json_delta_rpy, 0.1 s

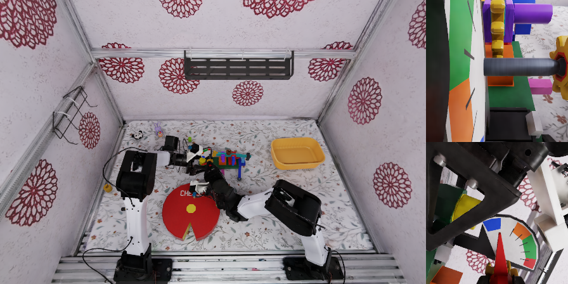R 365 64 131, 96 27 -9, -1 36 93, 17. L 417 86 69, 3 -96 -27, -100 -3 -1, 60. Camera -129 61 885, 64 -1 -77, -1 -100 0

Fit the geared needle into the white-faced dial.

{"right": {"position": {"x": 2.4, "y": 0.2, "z": 0.6}, "rotation": {"roll": 0.0, "pitch": 0.4, "yaw": -0.4}, "grip": 0.02}, "left": {"grip": 0.55}}
